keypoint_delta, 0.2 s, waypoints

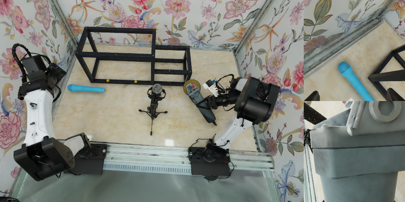R 264 768 399, -84 53 8, 47 66 58, 56. L -455 607 458, -37 64 67, 65 -33 68, 79. Camera 848, 1 88 48, 100 -1 0

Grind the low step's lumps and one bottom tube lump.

R493485486514513514472465463 L500500500497501497503498503
